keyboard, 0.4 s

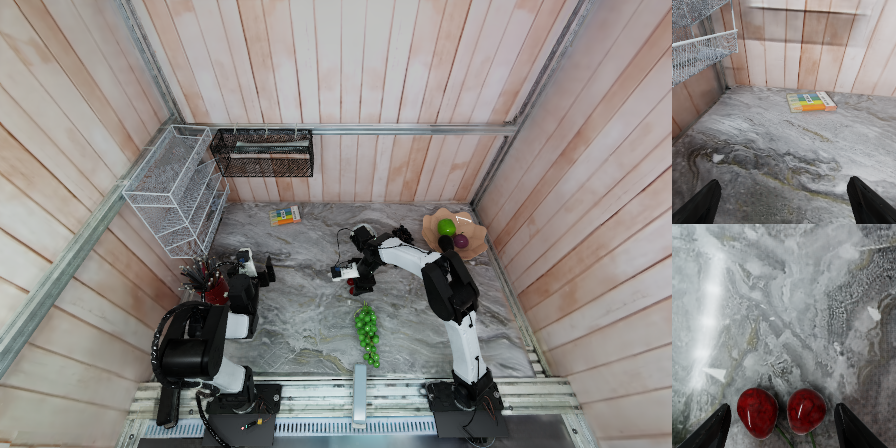R 56 883 459, -36 93 -7, -19 0 98, 75. L -279 790 495, -10 20 97, 99 -4 11, 94. Camera 909, 0 77 64, 100 1 0

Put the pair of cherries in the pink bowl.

R> x12
